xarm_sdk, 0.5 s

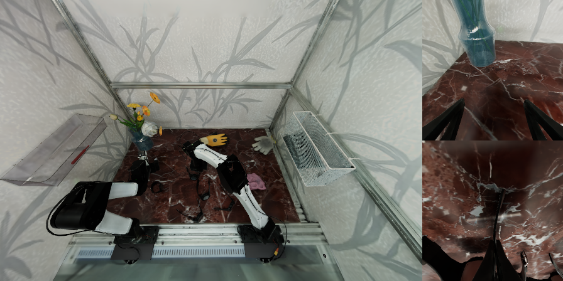R 333 11 29, -3 -5 -100, -10 -99 5, 3. L 376 344 80, 86 26 -43, 25 -96 -8, 92. Camera -53 -58 800, 64 0 -77, 0 -100 0
right.set_servo_cartesian([333.4, 10.9, 29.2, 176.9, 1.4, -5.7])
right.set_gripper_position(28)
left.set_servo_cartesian([375.7, 344.2, 80.1, -170.1, -64.0, 5.7])
left.set_gripper_position(850)

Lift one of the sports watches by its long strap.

right.set_servo_cartesian([333.8, 12.1, 82.3, 177.2, 1.2, -5.8])
right.set_gripper_position(0)
